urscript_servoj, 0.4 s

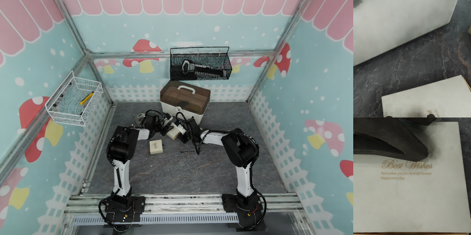R joints 35 118 70 0 -10 -10, 406 10 24, 44 51 -74, 75 -66 0, 34. L joints -16 120 65 19 36 24, 466 74 50, 47 -74 -48, -84 -54 -1, 26. Camera -124 46 887, 62 -1 -78, -1 -100 1
servoj([0.6142, 2.0611, 1.2248, 0.0017, -0.1809, -0.1738]) # right
rq_move(161) # right
servoj([-0.2791, 2.0951, 1.1300, 0.3330, 0.6286, 0.4112]) # left
rq_move(183) # left

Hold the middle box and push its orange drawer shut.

servoj([0.6279, 2.0888, 1.2613, -0.0099, -0.1595, -0.1566]) # right
rq_move(162) # right
servoj([-0.2803, 2.1001, 1.1244, 0.3100, 0.6092, 0.4137]) # left
rq_move(180) # left
